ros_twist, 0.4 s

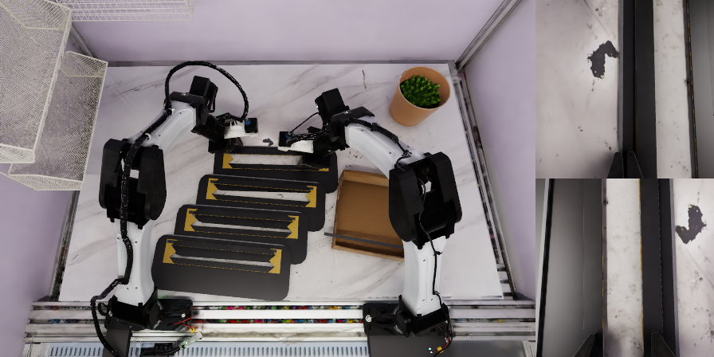R 409 -62 20, 1 49 -87, 100 -1 1, 39. L 449 112 16, 1 -55 -84, -100 1 -2, 0. Camera 40 24 863, 34 0 -94, 2 -100 0

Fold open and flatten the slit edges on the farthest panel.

right_twist: {linear: {x: 0.000, y: -0.001, z: -0.003}, angular: {x: 0.00, y: -0.14, z: 0.01}}
right_gripper: {position: 0.039}
left_twist: {linear: {x: 0.000, y: 0.000, z: 0.000}, angular: {x: 0.00, y: 0.00, z: 0.00}}
left_gripper: {position: 0.000}
